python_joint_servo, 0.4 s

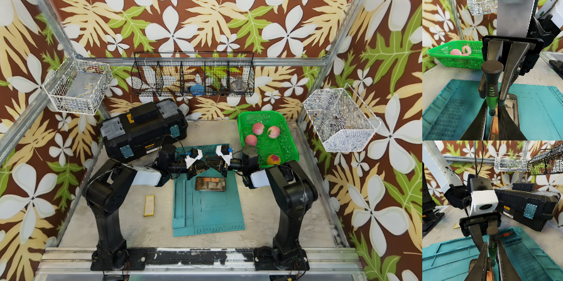R joints 19 109 44 57 -61 -7, 349 -30 154, 17 98 -6, 99 -17 0, 12. L joints -27 112 52 38 50 17, 349 -20 115, 17 -96 -24, -98 -18 0, 17. Camera -124 -43 886, 63 0 -78, 0 -100 0
right.servo_j([0.331, 1.907, 0.777, 0.998, -1.070, -0.122])
right.gripper.move(0.012)
left.servo_j([-0.479, 1.959, 0.903, 0.669, 0.880, 0.301])
left.gripper.move(0.017)

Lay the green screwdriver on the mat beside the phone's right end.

right.servo_j([0.330, 1.892, 0.798, 0.908, -1.047, -0.104])
right.gripper.move(0.000)
left.servo_j([-0.396, 1.865, 0.816, 0.569, 0.975, 0.387])
left.gripper.move(0.038)
